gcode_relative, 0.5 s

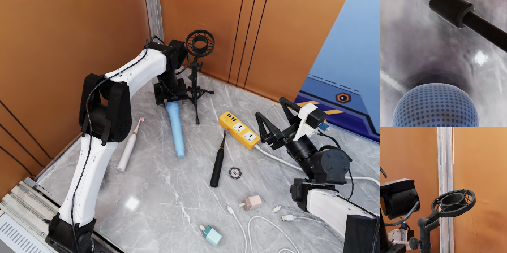R 500 34 232, 40 86 32, 91 -42 -1, 85. L 517 360 54, 17 2 -99, 65 -75 10, 64. Camera 42 7 709, 51 30 -80, 51 -86 0

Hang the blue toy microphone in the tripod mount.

T1 G91 G1 X0.0 Y0.0 Z-0.4 A0.0 B0.0 C0.0 S86.4
T2 G91 G1 X1.0 Y-0.4 Z-24.1 A-0.1 B0.5 C0.2 S64.2
